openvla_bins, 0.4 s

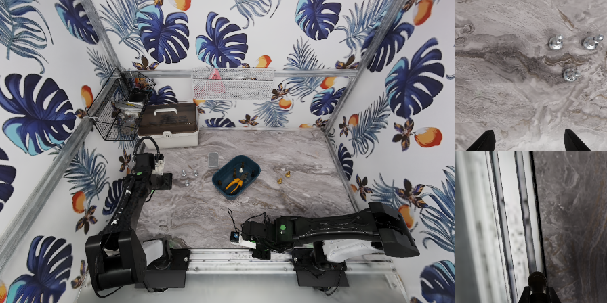R 95 369 733, -31 56 77, 13 -77 62, 14. L -284 135 843, 1 17 99, 100 -1 -1, 60. Camera 875, -1 -63 -78

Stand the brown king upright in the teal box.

100 32 154 128 165 175 0 128 128 128 128 128 128 164
